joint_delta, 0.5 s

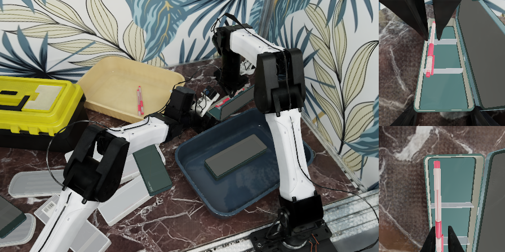R joints -2 138 124 -72 8 66, 483 -338 47, 5 -13 -99, -93 -38 0, 16. L joints -48 155 122 2 15 9, 427 -247 13, 33 -79 -52, -92 -39 1, 67. Camera -134 10 704, 61 -20 -77, -30 -95 1

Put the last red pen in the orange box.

R500506482524500495499 L500500500500500500496
